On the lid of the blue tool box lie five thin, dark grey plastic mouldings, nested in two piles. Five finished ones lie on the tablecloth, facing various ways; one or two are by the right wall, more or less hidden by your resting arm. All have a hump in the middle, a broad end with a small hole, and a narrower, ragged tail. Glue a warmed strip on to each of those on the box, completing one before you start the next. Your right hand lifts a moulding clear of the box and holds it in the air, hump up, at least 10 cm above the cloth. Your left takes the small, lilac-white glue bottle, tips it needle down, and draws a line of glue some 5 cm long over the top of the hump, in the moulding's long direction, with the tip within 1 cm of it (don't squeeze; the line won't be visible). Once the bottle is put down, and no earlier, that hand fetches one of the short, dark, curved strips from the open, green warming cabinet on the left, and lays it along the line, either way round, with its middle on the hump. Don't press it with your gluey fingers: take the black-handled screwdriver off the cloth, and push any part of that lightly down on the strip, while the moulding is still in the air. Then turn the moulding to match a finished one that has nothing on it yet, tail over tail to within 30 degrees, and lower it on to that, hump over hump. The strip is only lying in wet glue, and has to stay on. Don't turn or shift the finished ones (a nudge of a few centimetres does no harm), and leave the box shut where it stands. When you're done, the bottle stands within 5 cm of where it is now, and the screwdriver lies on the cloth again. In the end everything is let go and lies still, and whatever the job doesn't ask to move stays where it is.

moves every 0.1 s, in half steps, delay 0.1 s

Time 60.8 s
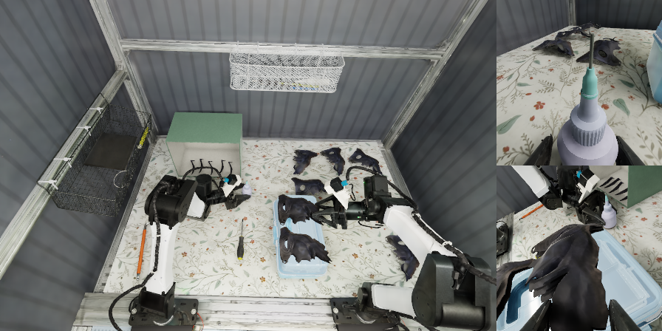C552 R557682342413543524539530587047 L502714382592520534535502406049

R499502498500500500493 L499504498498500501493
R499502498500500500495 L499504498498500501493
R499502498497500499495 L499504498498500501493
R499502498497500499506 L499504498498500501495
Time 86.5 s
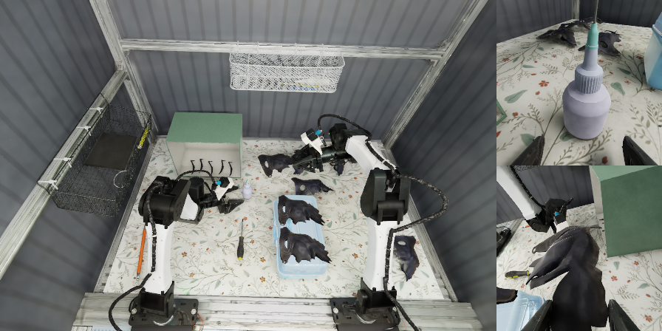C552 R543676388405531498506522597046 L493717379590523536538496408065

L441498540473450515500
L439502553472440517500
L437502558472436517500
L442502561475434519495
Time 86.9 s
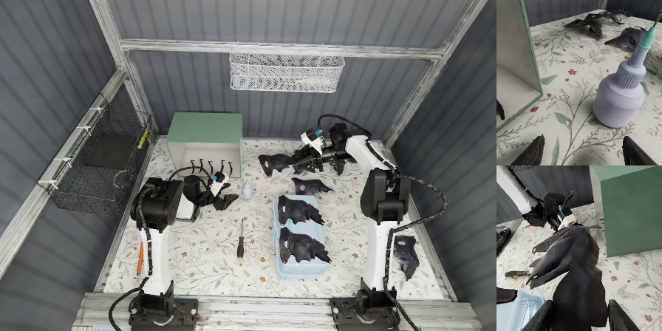C552 R543676388405531498506522597046 L486716384580532551556490418065

L447500563475432521495
L461488567481434521493
L478474570488440521493
L488466561493448517493
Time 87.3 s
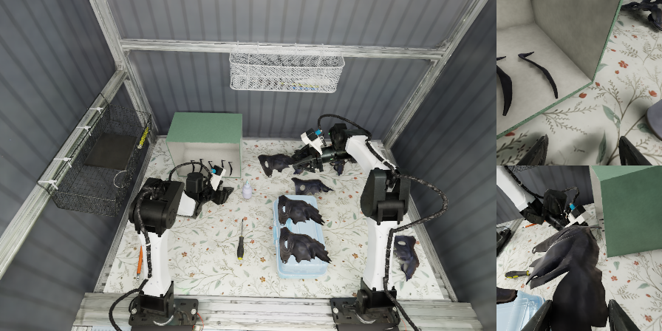C552 R543676388405531498506522597046 L481719393558546567579489439057

L488464554496456514493
L485464545500460513493
L484464543500464513493
L485466538502464512493
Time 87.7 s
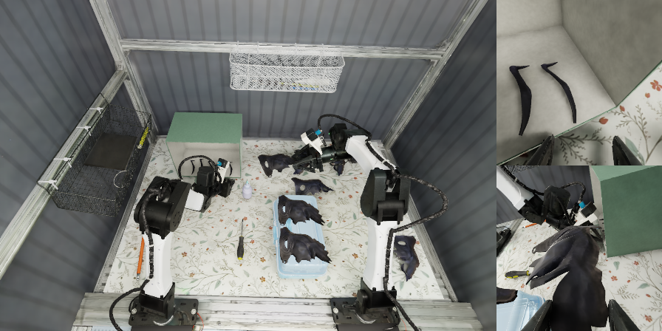C552 R543676388405531498506522597046 L481718400541552575589493456046

L487468538501466510493
L488474535501468510493
L490478535499468511493
L499480530500476506493
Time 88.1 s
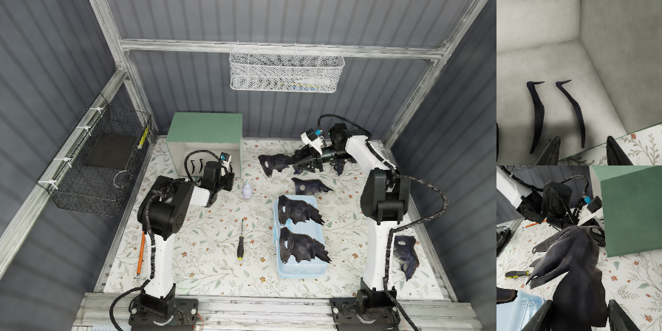C552 R543676388405531498506522597046 L482714405529553580595498468036

L508486525501484504493
L502496514499490503493
L498500507499492503494
L493498504499494503500
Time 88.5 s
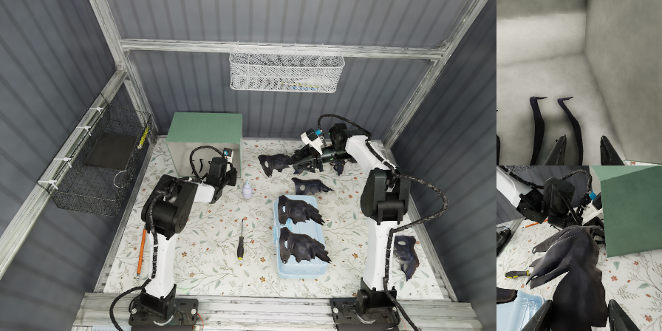C552 R543676388405531498506522597046 L484712409523552582596499473026

L495496504499496504500
L495496504
L495496504
L497494503
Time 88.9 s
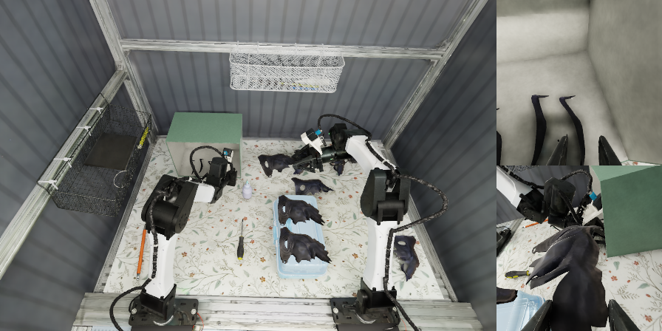C552 R543676388405531498506522597046 L483712409522552582597499475024

L499496503
hold
hold
hold
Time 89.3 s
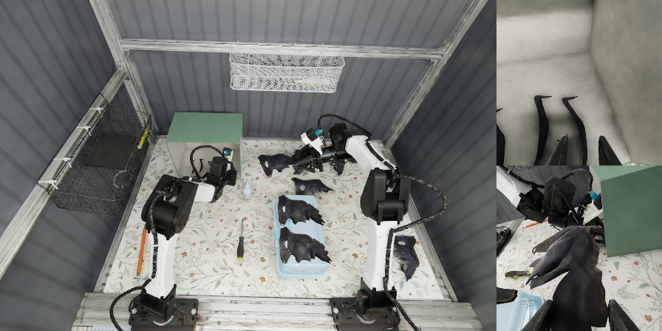C552 R543676388405531498506522597046 L483712409520553582597500476024

hold
L501496502
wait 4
L502504506502500499500
L502508512503502497500
L501520516
L497532518
L499532517502500499500
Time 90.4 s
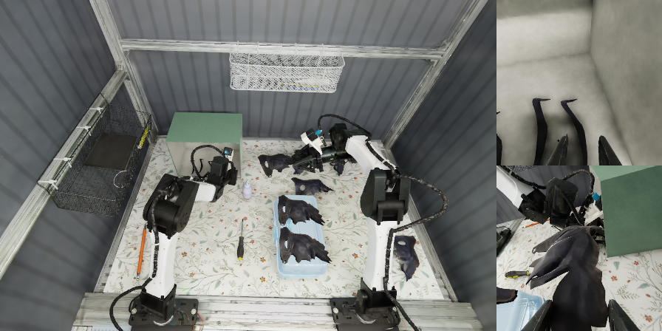C552 R543676388405531498506522597046 L483714410520553582597501475024

L501524516
L500512519
L501508516
L500504513
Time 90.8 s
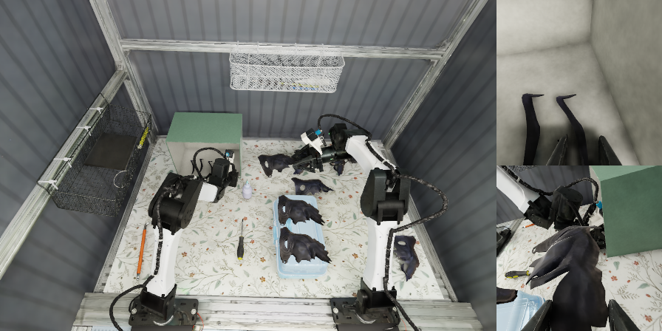C552 R543676388405531498506522597046 L484719412520554582597501475024

L499504509
L497506505
L497506505
L497506505
L497506505
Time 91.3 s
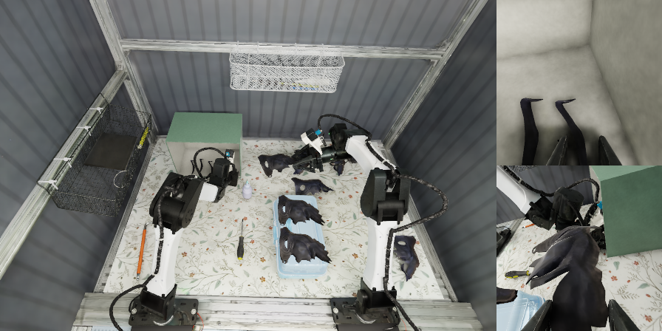C552 R543676388405531498506522597046 L484719413521553583597501475024

L497504503
L494506502
L496506499
L496506499
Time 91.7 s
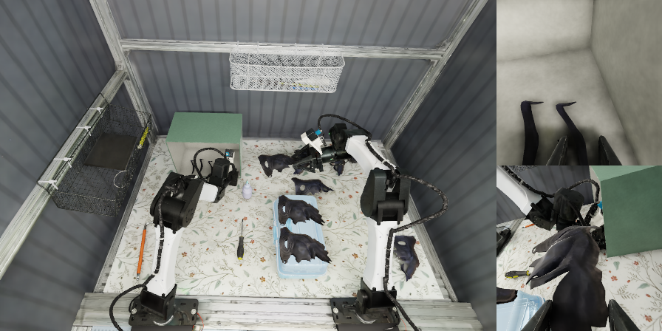C552 R543676388405531498506522597046 L484719414521551583597501475024

L499506496
L499504496
L499504496
L499504496
L499504496
L499506496
L499504496
L499504496
L499504496
L499504496
L499504496
L499504496
L499504496
L499504496
L499504496
L501504496
L499504496
L499504496496500501500
L499502496
L499502498496500501495
L499502498496500501495
L501502497496500501495
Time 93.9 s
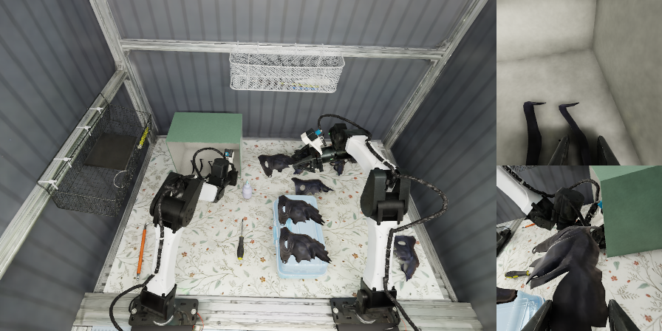C552 R543676388405531498506522597046 L483719414521551583597501476020

L503502497496502501495
L503502497496502501495
L505502496496502499495
L505502496496502499495
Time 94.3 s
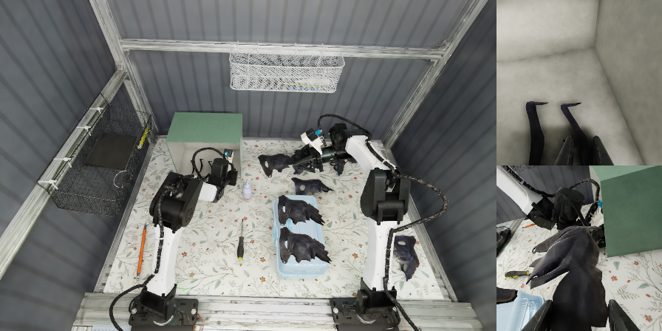C552 R543676388405531498506522597046 L483719414520551584597501476014

L505502496497502499495
L505502496497502499495
L505502496497502499495
L505502496497502499495
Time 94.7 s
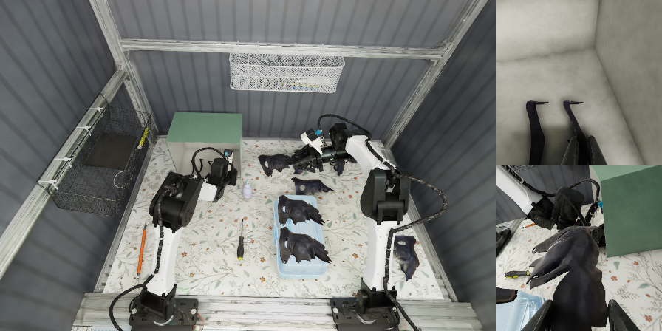C552 R543676388405531498506522597046 L483719414520551583597501476007

L505502496497500499495
L503502497498500501495
L499494492496500501508
L495486485
L495478485
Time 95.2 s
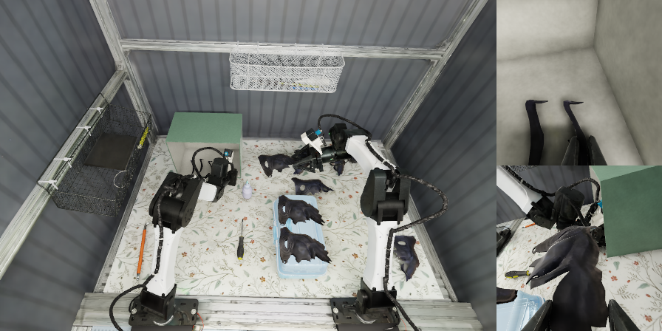C552 R543676388405531498506522597046 L483719413521553582597501475007

L496468487502498499500
L496468495506498498500
L497468503510498497500
L498468507511498496500
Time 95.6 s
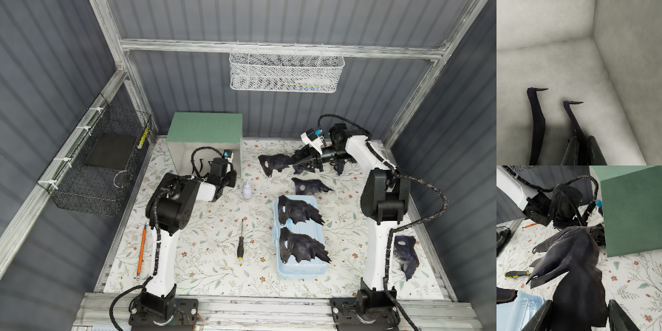C552 R543676388405531498506522597046 L482719410521557580597501475007

L499468509511498496500
L501468508511498496500
L501468510512498498500
L502468512512498498500
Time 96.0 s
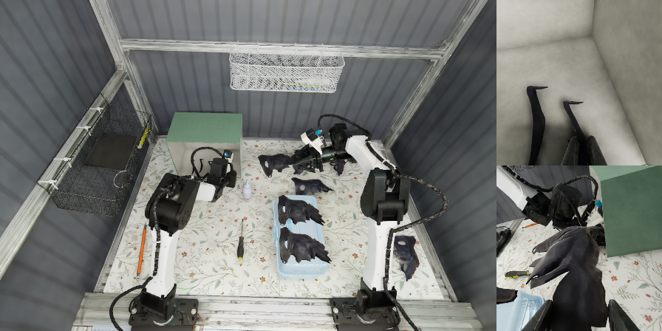C552 R543676388405531498506522597046 L482719410521557579597501474007

L500468513512496498500
L500468515511496496500
L500470515511498496500
L502472514511498496500
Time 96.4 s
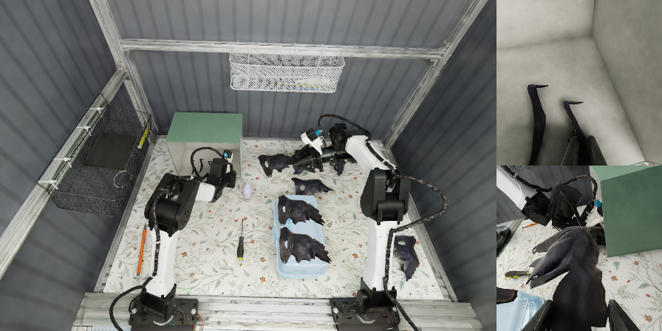C552 R543676388405531498506522597046 L482718409521557579597500474007

L502476512510498497500
L501484508508498498500
L500492506
L499498503
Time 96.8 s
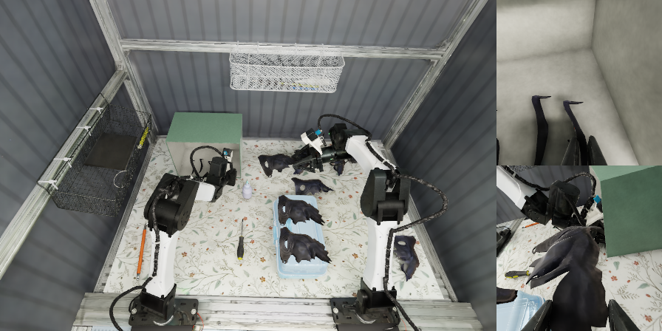C552 R543676388405531498506522597046 L482715411521553582597500475007

hold
hold
L499504498
L499504498
L499504498
L499504498
L499504498
L499504498
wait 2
L496498489
L495496478
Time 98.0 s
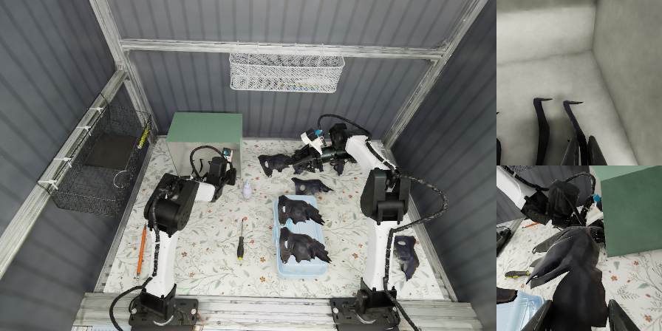C552 R543676388405531498506522597046 L482715411521552583597500475007

L492488454495506504500
L492476442494510506500
L493478425483522514500
L495492413473532521500
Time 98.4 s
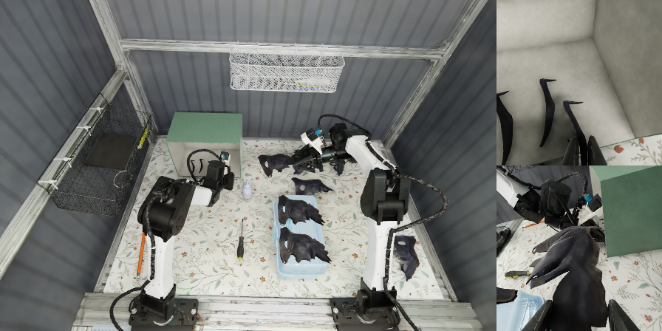C552 R543676388405531498506522597046 L480713404521555581597501475007

L496496411469540527500
L500498408468546531500
L501488413472548530500
L501480420475550527500
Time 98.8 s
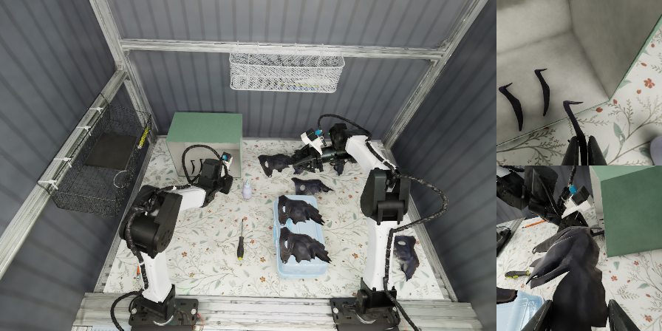C552 R543676388405531498506522597046 L480706393527563572591508459007

L510470427480550521500
L517460436481552519500
L531440446487552511500
L540422454489552504500
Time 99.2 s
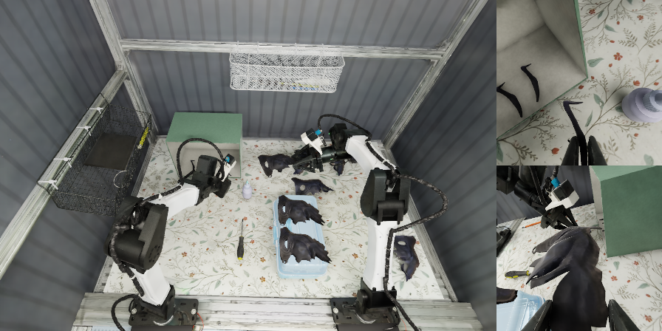C552 R543676388405531498506522597046 L481699384535571561579513440007

L554410458490552495500
L562402459490552489500
L578394462489556478500
L590390460487558473500
